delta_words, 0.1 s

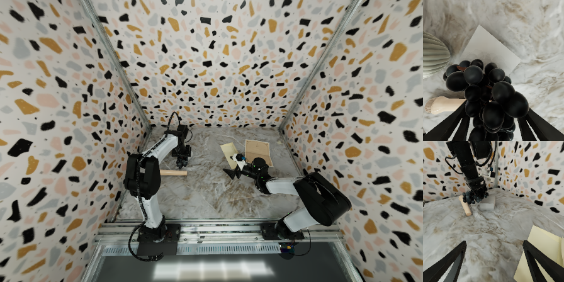R 110 661 376, -83 22 51, 52 1 85, 93. L -177 694 456, -5 98 21, 100 4 2, 68. Camera 794, 1 77 64, 100 -1 0

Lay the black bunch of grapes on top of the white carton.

R right 0 open 1 L left 1 up 2 away 34 tipaway 1 cw 1 tipright 2 close 5
